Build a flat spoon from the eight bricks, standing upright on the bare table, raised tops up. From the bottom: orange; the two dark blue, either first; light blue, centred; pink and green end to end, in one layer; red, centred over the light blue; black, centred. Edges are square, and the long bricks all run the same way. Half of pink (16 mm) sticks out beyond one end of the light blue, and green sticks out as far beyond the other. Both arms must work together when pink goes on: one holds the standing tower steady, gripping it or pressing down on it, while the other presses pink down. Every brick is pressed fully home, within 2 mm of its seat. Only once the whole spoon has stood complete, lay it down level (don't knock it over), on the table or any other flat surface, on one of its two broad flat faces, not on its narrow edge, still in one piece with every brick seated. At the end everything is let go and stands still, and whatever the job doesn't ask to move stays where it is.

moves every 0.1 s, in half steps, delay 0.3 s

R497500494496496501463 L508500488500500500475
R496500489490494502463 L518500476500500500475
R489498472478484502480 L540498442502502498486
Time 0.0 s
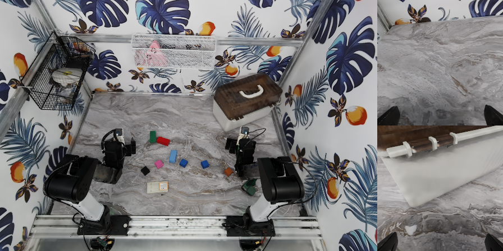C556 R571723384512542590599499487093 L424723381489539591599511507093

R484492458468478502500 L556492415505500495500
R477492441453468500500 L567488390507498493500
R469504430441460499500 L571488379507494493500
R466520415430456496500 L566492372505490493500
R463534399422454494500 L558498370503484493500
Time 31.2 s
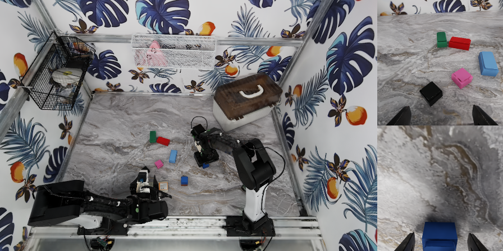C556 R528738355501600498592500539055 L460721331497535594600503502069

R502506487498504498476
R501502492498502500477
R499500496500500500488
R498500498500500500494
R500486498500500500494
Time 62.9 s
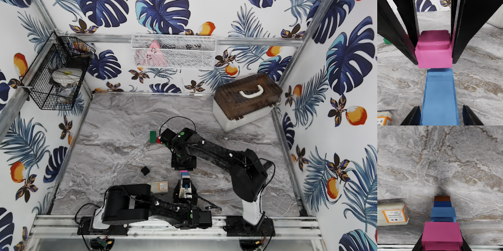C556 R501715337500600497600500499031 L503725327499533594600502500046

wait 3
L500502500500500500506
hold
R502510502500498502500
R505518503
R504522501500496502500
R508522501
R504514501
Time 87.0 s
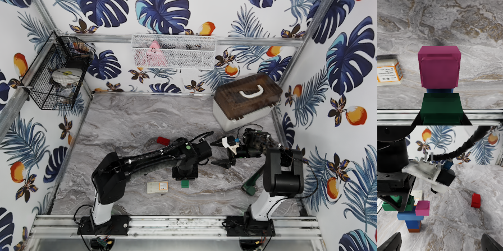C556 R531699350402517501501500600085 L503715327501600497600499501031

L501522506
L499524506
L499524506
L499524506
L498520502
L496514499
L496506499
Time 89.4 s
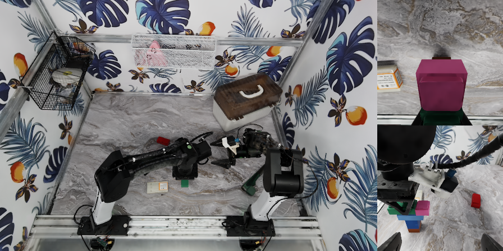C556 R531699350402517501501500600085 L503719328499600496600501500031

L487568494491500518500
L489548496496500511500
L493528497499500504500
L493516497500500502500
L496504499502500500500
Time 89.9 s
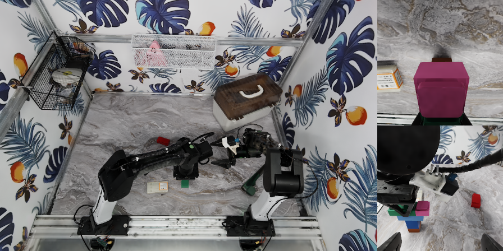C556 R531699350402517501501500600085 L503720328497600495600503500031

L496506499
L496506499
L496506499
L496506499
L496506499
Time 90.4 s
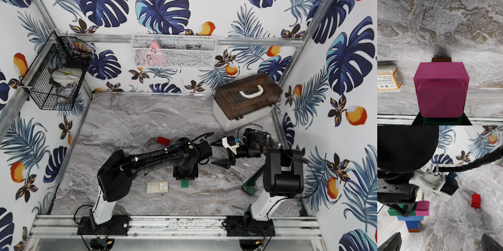C556 R531699350402517501501500600085 L503720328498600495600502500031

L496506499
L498506498
L498506498
L498506498
L498506500
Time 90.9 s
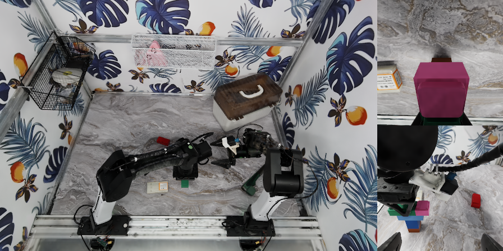C556 R531699350402517501501500600085 L503720328499600495600501500031

L498506500
L498506498
L498506498
R498510488 L498506500
R494520477 L498506500
R484546448 L498506500
R477562427 L498506500
R470572414508500499500 L498506500
R467574419514500499500 L498506498
R471566442516502499500 L493534497496500509500
R477552462518502501500 L489562496491500518500
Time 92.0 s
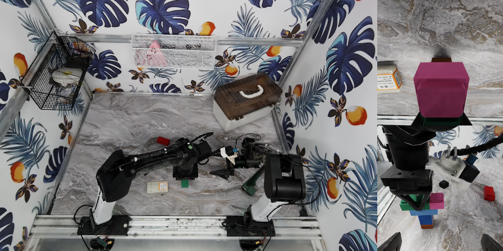C556 R529708339402518500501507600085 L503720328499600495600501500031

R482530493520502500500 L486574492490500522500
R487514504520504500500 L482588491486500525500
R490502514518502501500 L482588491488500523500
R494500513512502500500 L480586491490500522500
R496498513510502498500 L482582491489500520500
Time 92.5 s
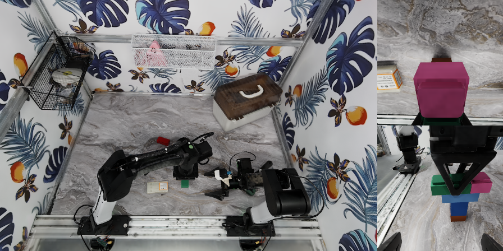C556 R524721323402518499500507600085 L503720328498600495600502500031

R498500509508500499500 L482580491489500520500
R497500505508500499500 L487554494494500513500
R497500505508500499500 L493526497499500504500
R498500502506500499500 L496516499500500502500
L498502500504500497500
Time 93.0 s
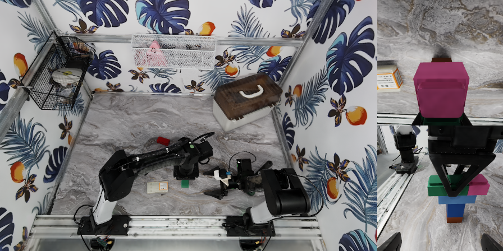C556 R523721324401517501502504600085 L503720328497600494600503500031

L496504499
L498506498
L498506500
L498506500
L498506500
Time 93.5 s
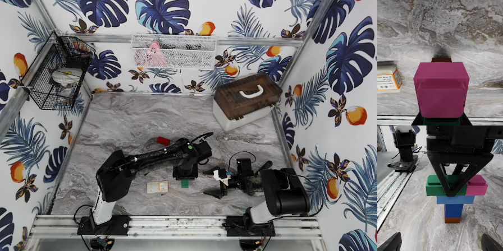C556 R523722325402518501502501600085 L503720328499600496600501500031

L498506500
L498506500
L498506500
L498506500
L498506500
L498506500
L498506500
L498506500
L493536497496500511500
L489564494491500520500
L484580493488500523500
L482594491487500527500
L480592489486500525500
L482588491488500523500
L482582491489500520500
L482582491489500520500
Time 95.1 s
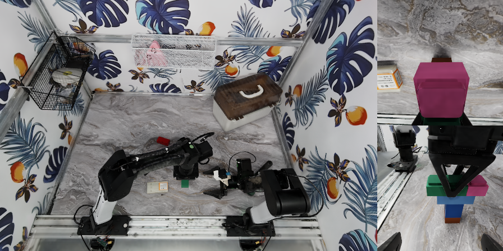C556 R523722325402518501502501600085 L503720328497600495600503500031

L482582491489500520500
L482582491489500520500
L487554494494500513500
L493526497499500504500
L494516499500500502500
L498500500504500497500
L498504498
L496506499
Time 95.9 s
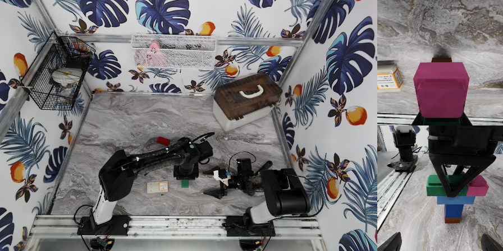C556 R523722325402518501502501600085 L503720328497600495600503500031

L498506500
L498506500
L498506500
L498506500
L498506500
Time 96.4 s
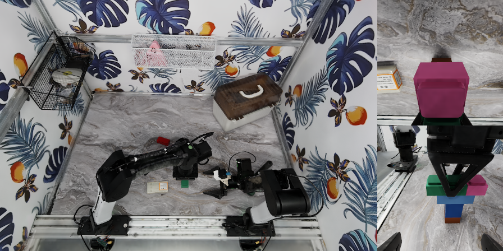C556 R523722325402518501502501600085 L503720328499600496600501500031

L498506500
L498506500
L498506500
L498506498
L498506500
L498506500
L493536497496500511500
L489564494491500518500
L484580493488500523500
L482594491487500527500
L480592491486500525500
L480588491488500523500
L482582491489500520500
L482582491489500520500
L482582491489500520500
L482582491489500520500
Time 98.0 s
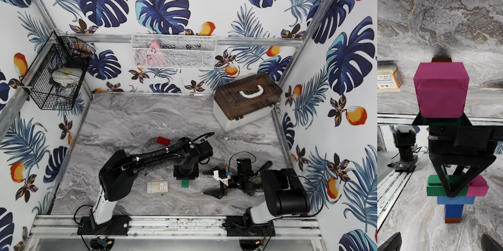C556 R523722325402518501502501600085 L503720328497600494600503500031

L482582491489500520500
L482582491489500520500
L487554494494500511500
L493526497499500504500
L494516499500500502500
L498502500504500497500
L496504499
L498506500
L498506500
L498506500
L498506500
